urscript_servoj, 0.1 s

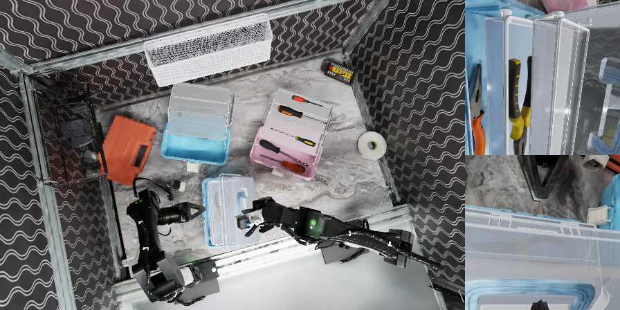R joints 60 79 68 -33 -5 -25, 188 45 236, 29 67 -68, 96 -16 24, 0. L joints 11 100 60 -83 61 34, 233 200 146, -8 -90 -42, -2 -42 91, 28. Camera 212 85 1246, 17 -4 -98, -26 -97 0
servoj([1.0428, 1.3740, 1.1948, -0.5727, -0.0928, -0.4292]) # right
rq_move(255) # right
servoj([0.1881, 1.7378, 1.0480, -1.4433, 1.0614, 0.6012]) # left
rq_move(177) # left

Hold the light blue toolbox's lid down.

servoj([1.0467, 1.3830, 1.1844, -0.6325, -0.0659, -0.4093]) # right
servoj([0.2855, 1.8432, 1.1132, -1.5611, 0.9192, 0.7936]) # left
rq_move(181) # left
